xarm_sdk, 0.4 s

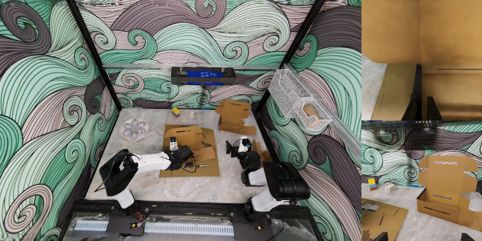R 363 -269 125, 98 18 -11, 18 -98 0, 93. L 295 96 68, 67 13 -73, 19 -98 0, 14. Camera -139 30 882, 65 4 -76, 5 -100 -1
right.set_servo_cartesian([363.1, -268.8, 125.0, 179.1, -83.9, 11.2])
right.set_gripper_position(850)
left.set_servo_cartesian([294.5, 95.6, 67.8, -180.0, -43.3, 11.0])
left.set_gripper_position(131)

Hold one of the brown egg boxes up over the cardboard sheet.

left.set_servo_cartesian([294.0, 98.0, 62.2, -179.8, -42.2, 10.1])
left.set_gripper_position(10)
